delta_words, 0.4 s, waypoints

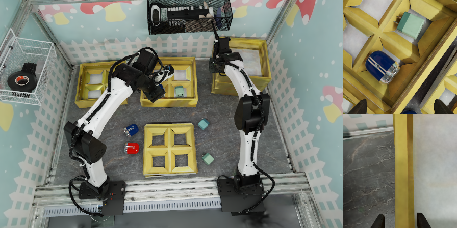R 230 827 689, 6 83 55, 99 0 -11, 29. L -66 733 491, 28 89 36, 56 15 -81, 66. Camera 979, 0 89 45, 100 0 0

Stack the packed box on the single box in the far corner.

R right 0 tipaway 0 close 1 L right 6 down 13 near 13 tipaway 1 cw 25 tipleft 1 close 1
